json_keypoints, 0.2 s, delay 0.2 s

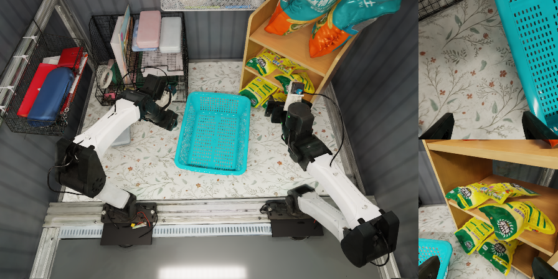R 318 -261 255, 96 -7 -27, -9 -100 -3, 90. L 315 162 144, 31 -17 -93, -46 -89 1, 67. Camera -186 -5 936, 46 1 -89, -2 -100 -2
{"right": {"points": [202.6, -252.2, 286.9, 322.7, -206.5, 256.8, 313.2, -315.8, 253.1]}, "left": {"points": [277.6, 183.2, 255.8, 294.4, 123.5, 144.1, 335.0, 201.0, 143.1]}}

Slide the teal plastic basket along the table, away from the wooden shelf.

{"right": {"points": [202.6, -252.2, 287.0, 322.7, -206.5, 256.9, 313.2, -315.8, 253.2]}, "left": {"points": [269.6, 110.2, 255.2, 312.4, 59.2, 146.4, 326.2, 144.6, 146.2]}}
